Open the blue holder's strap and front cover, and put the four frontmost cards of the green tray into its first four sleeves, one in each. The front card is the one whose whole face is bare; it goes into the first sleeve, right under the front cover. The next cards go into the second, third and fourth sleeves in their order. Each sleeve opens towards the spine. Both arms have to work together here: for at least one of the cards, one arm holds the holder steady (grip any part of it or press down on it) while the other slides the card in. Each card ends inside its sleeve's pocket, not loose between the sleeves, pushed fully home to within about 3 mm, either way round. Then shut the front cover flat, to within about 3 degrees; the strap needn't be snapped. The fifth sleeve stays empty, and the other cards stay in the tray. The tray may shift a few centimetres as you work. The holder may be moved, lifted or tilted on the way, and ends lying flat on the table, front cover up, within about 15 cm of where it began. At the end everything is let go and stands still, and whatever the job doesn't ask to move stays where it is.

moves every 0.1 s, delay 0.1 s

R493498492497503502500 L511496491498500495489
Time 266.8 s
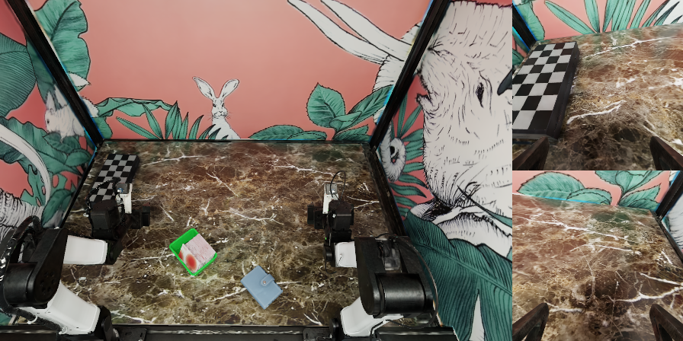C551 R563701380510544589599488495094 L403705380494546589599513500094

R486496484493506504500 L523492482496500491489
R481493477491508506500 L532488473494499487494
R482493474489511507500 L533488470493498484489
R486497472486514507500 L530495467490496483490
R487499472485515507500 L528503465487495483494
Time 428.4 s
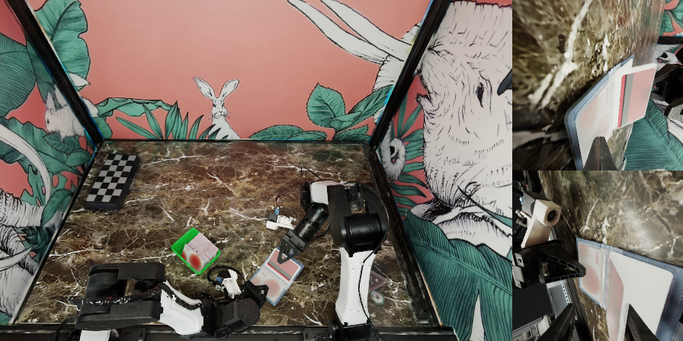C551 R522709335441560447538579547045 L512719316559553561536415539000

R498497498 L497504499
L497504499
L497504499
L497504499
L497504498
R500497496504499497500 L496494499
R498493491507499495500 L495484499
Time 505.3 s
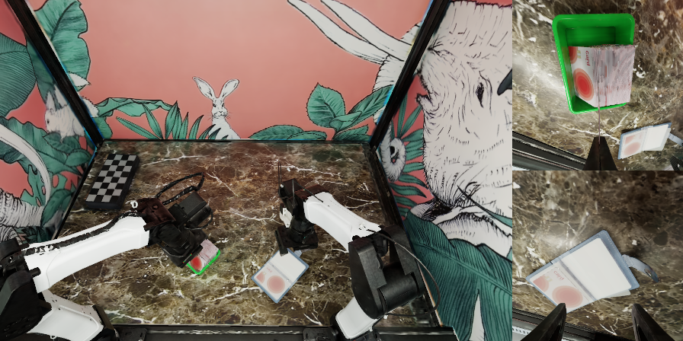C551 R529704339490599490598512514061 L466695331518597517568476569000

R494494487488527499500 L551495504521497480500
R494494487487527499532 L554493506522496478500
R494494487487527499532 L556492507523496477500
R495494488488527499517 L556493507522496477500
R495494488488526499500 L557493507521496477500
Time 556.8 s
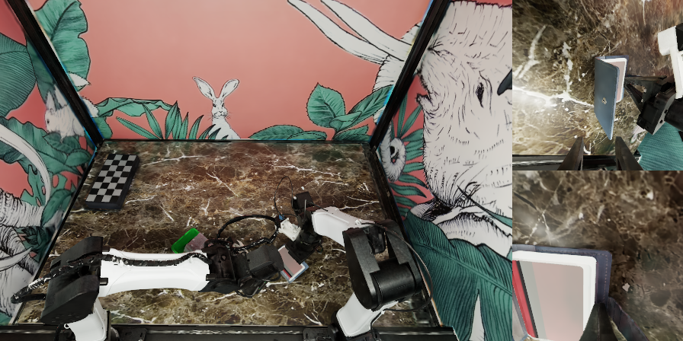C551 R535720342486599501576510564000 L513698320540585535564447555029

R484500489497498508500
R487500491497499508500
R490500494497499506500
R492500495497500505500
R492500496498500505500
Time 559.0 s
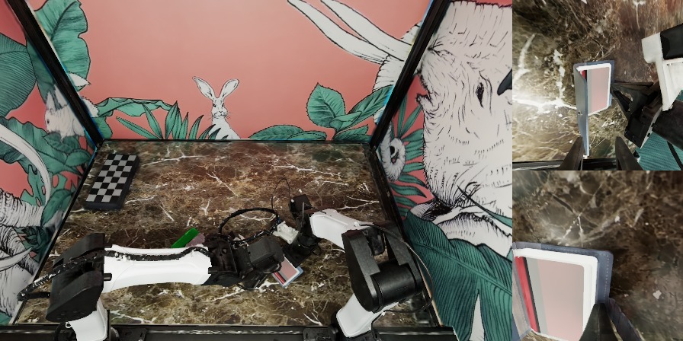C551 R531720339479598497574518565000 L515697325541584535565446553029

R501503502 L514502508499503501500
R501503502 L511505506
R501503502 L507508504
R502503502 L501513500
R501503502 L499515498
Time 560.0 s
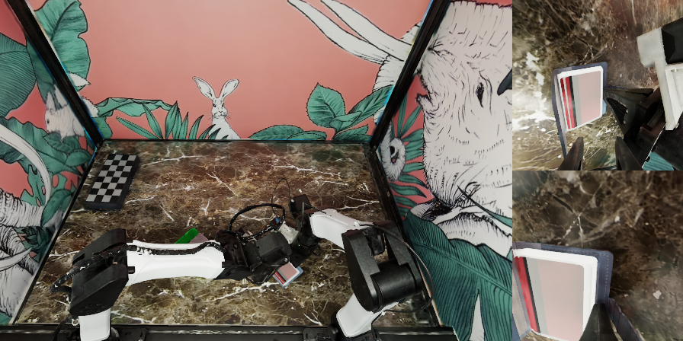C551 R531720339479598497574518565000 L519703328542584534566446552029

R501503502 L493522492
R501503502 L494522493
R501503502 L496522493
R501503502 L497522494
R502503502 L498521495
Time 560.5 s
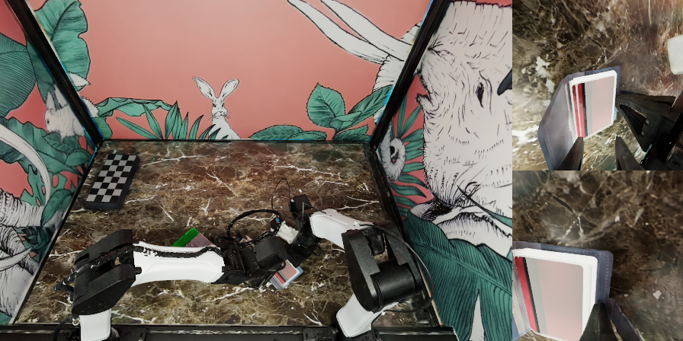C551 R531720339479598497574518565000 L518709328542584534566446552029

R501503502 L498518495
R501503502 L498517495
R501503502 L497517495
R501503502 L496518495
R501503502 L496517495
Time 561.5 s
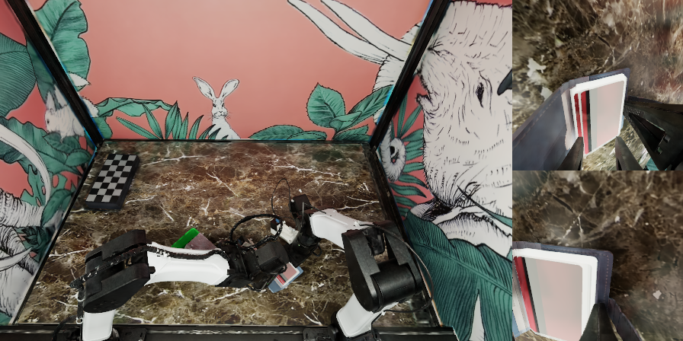C551 R531720339479598497574518565000 L519714328543584534565445552029

R501503502 L493509494
R501503502 L494508495
R502503502 L498504496
R501503502 L500501497
R501503502
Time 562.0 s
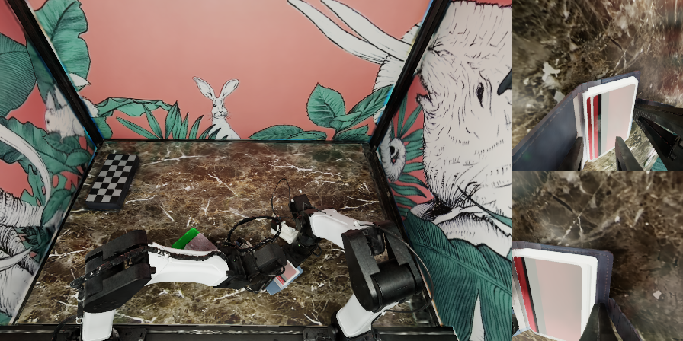C551 R531720339479598497574518565000 L517716327541585533566447553029

R501503502
R501504502
R501503502
R501503502 L500502500
R501503502 L502504500
R501503502 L503505501
R501503502 L503506501
R502503502 L504505502
R501503502 L505503502
R501503502 L506502503
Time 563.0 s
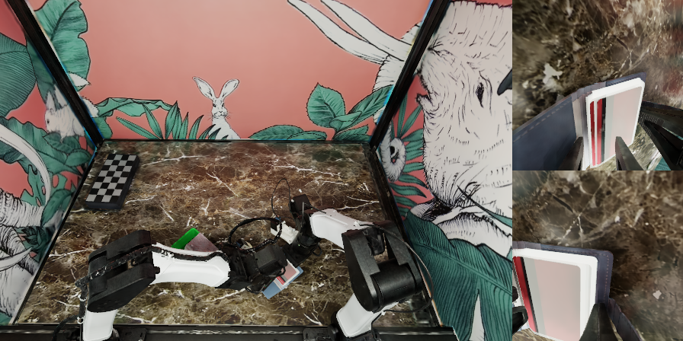C551 R531720339479598497574518565000 L518718327541585533567448553029

R501503502 L507501504
R501503502 L508500505
R501503502 L509498505
R501503502 L509498505
R501503502 L510498505
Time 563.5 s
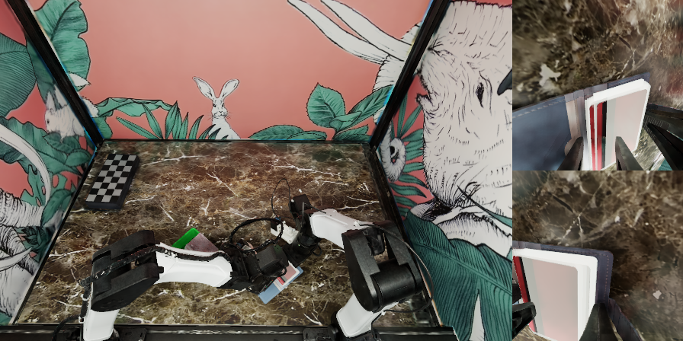C551 R531720339479598497574518565000 L518719327540586533568448553029

R501503502 L512498506
R501503502 L513497507
R502503502 L514497508501500497500
R501503502 L515497509501500496500
R501503502 L516497510501499496500
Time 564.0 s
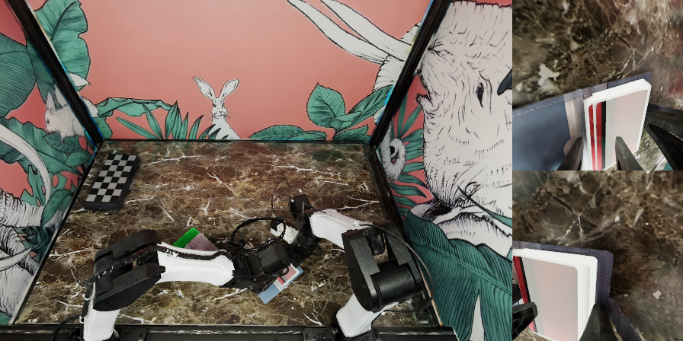C551 R531720339479598497574518565000 L518719327538587532569450552029

R501503502 L517498510501499495500
R501503502 L510497509501499497500
R501503502 L508497508
R501503502 L508497508
R501503502 L507497508
R501503502 L507497507
R501503502 L507497507
R501503502 L507497507
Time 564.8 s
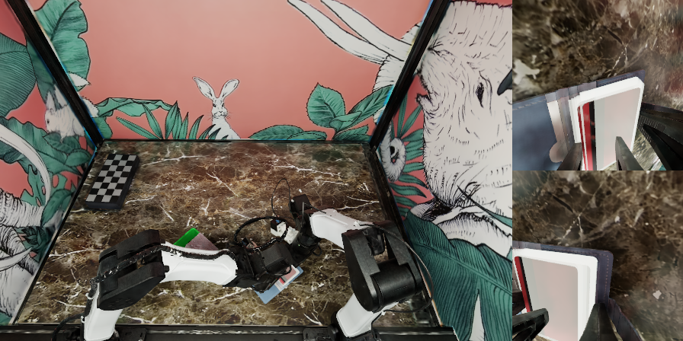C551 R531720339479598497574518565000 L521719328540586532568449552029

R501503502 L505497506
R502503502 L503498504
R501503502 L503497504
R501503502 L503497504
R501503502 L503497504
R501503502 L503497504
R501503502 L503497504
R501503502 L503497504
R501503502 L503497504
R501503502 L503497504
R501503502 L503497504
R501503502 L503496504
R501503502 L502495504
R501503502 L502495504
R501503502 L502494504
R501503502 L503494505
R502503502 L504493505
R501503502 L504493505
R501503502 L503493505
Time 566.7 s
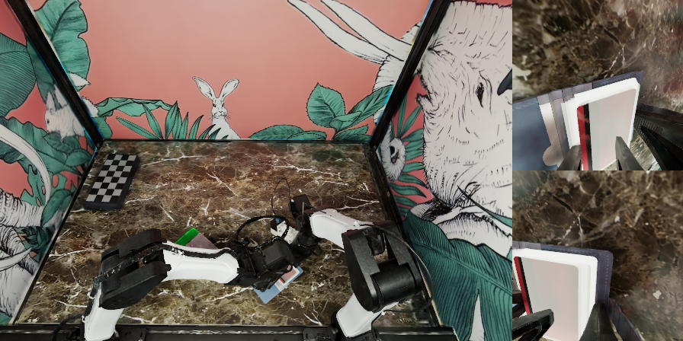C551 R531720339479598497574518565000 L522719329540586532568449553030

R501503502 L503493505
R501503502 L503493505
R501503502 L503494505
R501503502 L503494505
R501503502 L503494505
R501503502 L503494505
R501503502 L502495503
R501503502 L502495502
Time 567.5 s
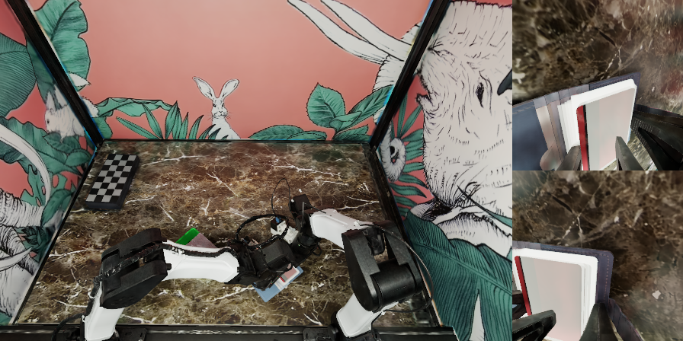C551 R531720339479598497574518565000 L522719330541586532568448553030

R501503502 L502495502
R501503502 L501496501
R501503502 L501496501
R501503502 L501497501
R501503502 L501497501
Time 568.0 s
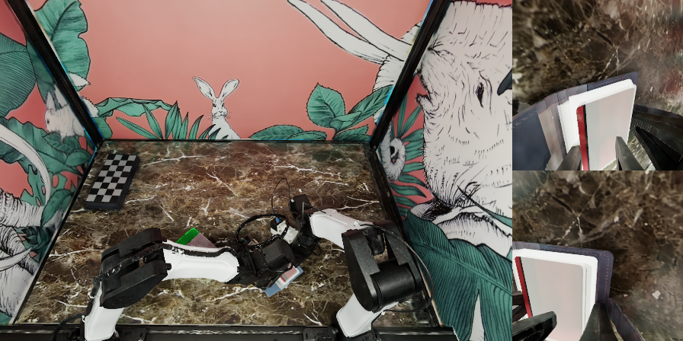C551 R531720339479598497574518565000 L522719330541585532567448552030

R501503502 L501497501
R501503502 L501497501
R501503502 L501497501
R501503502 L501497501
R501503502 L501497501
R501503502 L501497501
R501503502 L500497501
R501503502 L500497501
R501503502 L500498500
R501503502 L500498500
R501503502 L500498500
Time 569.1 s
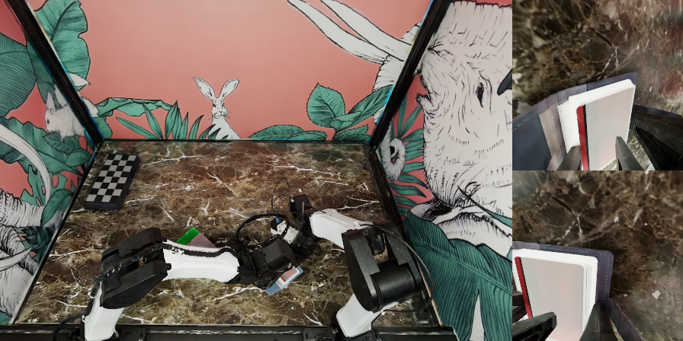C551 R531720339479598497574518565000 L522719330541585532567448552030

R501503502 L500498500
R501503501 L500498500
R501504502 L500498500
R501503502 L500498500
R501503502 L498498499
R501504501 L497498498
R501504501 L497499497
R501503501 L495499496
R501503502 L494499496
R501504501 L493497494
R501504501 L492497493
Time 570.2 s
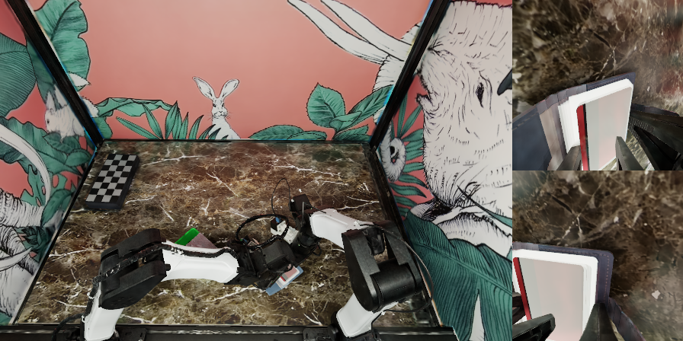C551 R531720339479598497574518565000 L522718330542584534567446552030

R501504501 L490497492
R501504501 L488498490
R501504501 L486496487
R501504501 L483494484498500502500
R501504501 L481491480497501502500
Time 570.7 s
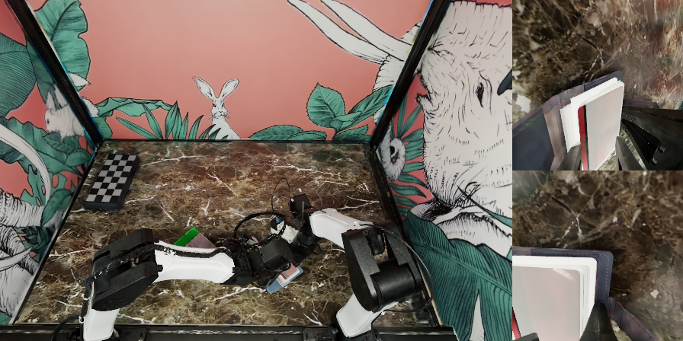C551 R531720339479598497574518565000 L522713331544582537564442551030

R501505500 L479490477496502503500
R501505500 L479490475496502504500
R501506499 L478492473495503505500
R500505499 L474498470494503506500
R500503500 L471512464492505509500
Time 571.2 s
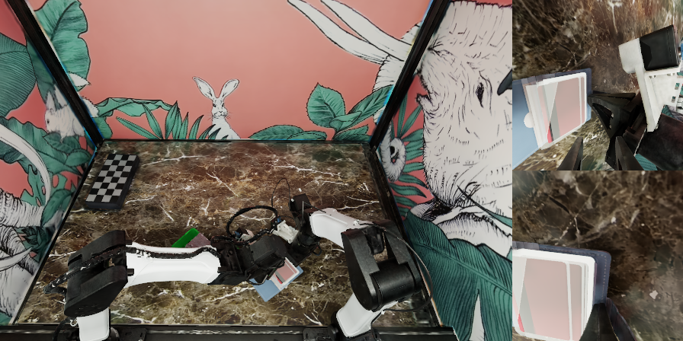C551 R531720340479598497574518565000 L521696331551573545555432548030

R500503500 L467528459492506510506
R500503499 L467535457493506509506
R501503499 L467538456496506506500
R501503499 L470535457498506503500
R500503499 L474533461499505501500
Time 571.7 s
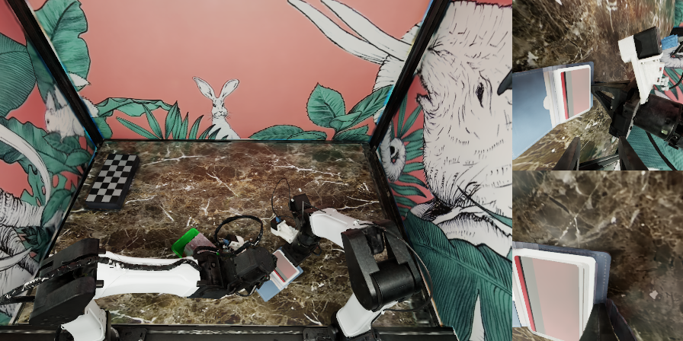C551 R531720340479598497574518565000 L513696323554569548552428545035

R500503499 L478530465499505501500
R501503499 L480529470498505502500
R500503499 L483529474496505505500
R500503499 L483530476496506506500
R500503499 L483532475496506507500
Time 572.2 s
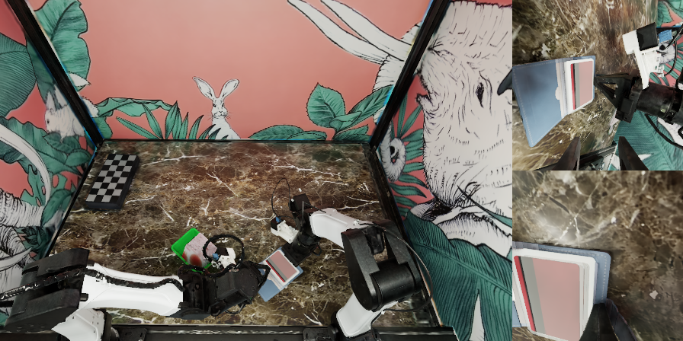C551 R531720340479598497574518565000 L511695319560559554543419540035

R501503499 L480536473496507508500
R501503499 L480536472496507509500
R500503499 L480535473496507508500
R500503499 L482534475495507509500
R501503499 L483534478495507510500
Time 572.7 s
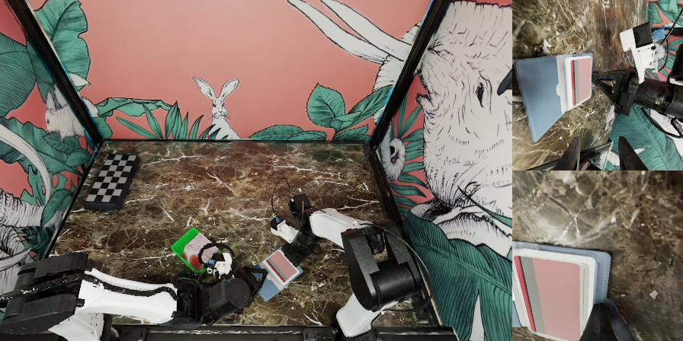C551 R531720340479598497574518565000 L509696316563554556539416537035

R501503499 L485534480494507512500
R500503499 L485535480494507513500
R500503500 L485537480493508513500
R500503499 L485537479493508513500
R500503499 L486534481493507513500
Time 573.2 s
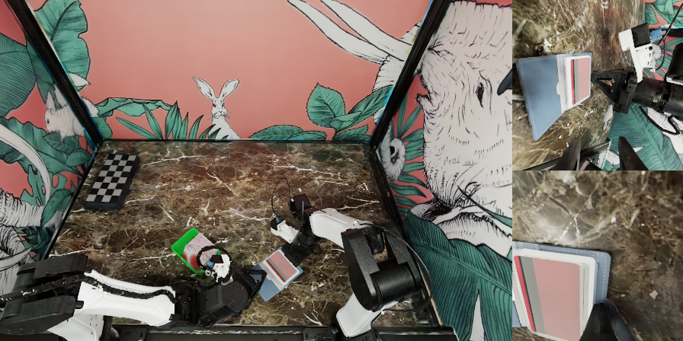C551 R531720340479598497574518565000 L507698315563554556540416537035

R501503499 L490527485494506511500
R500503499 L493519490495505508500
R500503499 L494515494497503506500
R501503499 L496510497498502504500
R501503499 L498506499
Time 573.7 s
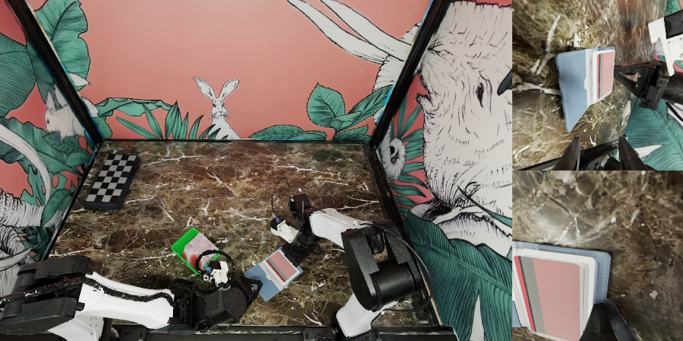C551 R531720340479598497574518565000 L505703311561562549549422539035

R500503499 L499503501
R500503499 L500502502
R501503499 L500501502
R501503499
R501503499
R500503499
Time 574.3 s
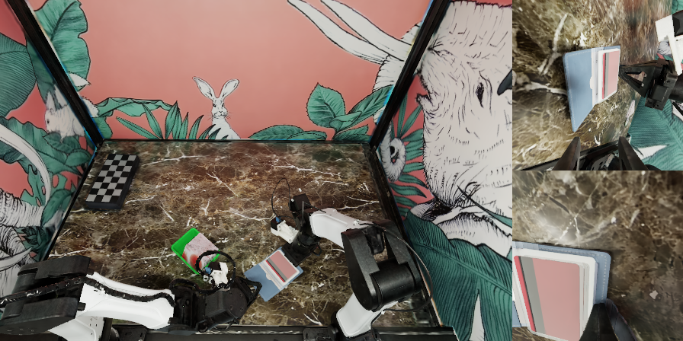C551 R531720340479598497574518565000 L505704310561563548550423539035

R500503499
R500503499 L501508500503499498500
R501503499 L502516500504499495500
R501503499 L501523501506499494500
R500503499 L504520501507499492500
R500503499 L510508503507500490500
R501503499 L514500505506499489500
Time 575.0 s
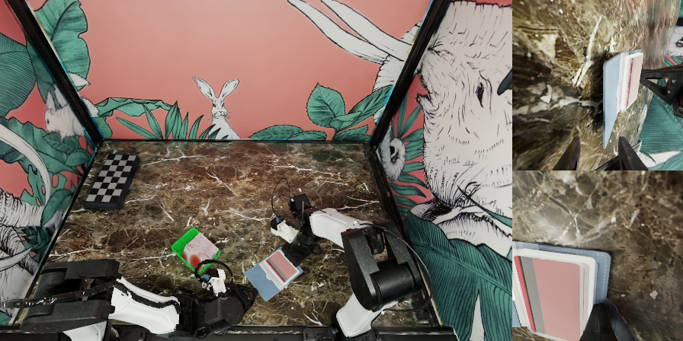C551 R531720340479598497574518565000 L502717310560562550550422537035

R501503499 L516493508505499491500
R501503499 L516491510504499493500
R500503499 L515490511503499495500
R500503499 L517490512503500496500
R501501500 L517489514502499497500
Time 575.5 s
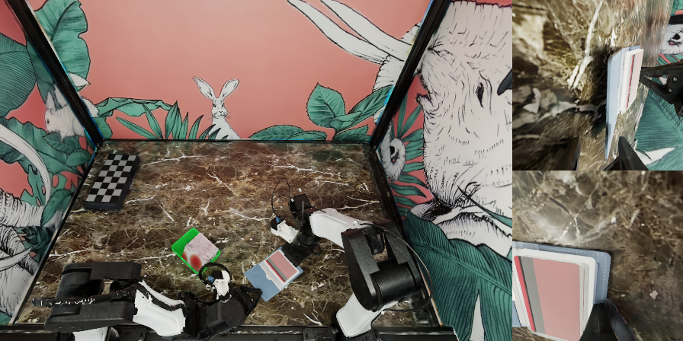C551 R531720340479598497574518565000 L506718311564557552546418535035

R501498500 L517488513502500497500
R502494501 L517486511502501497500
R502489501 L516487510
R503480504500501502500 L515486511
R504471505499502503500 L515484511
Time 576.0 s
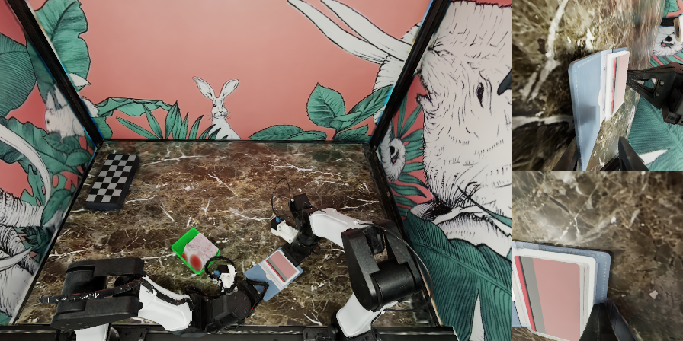C551 R531720339480598495574518564000 L511714315565555553543416534035

R504462510499502505500 L516482513
R504456515500502506500 L517479514
R501459516500501508514 L520478516
R498463514498500509509 L522479518
R495471514496499510516 L524482519
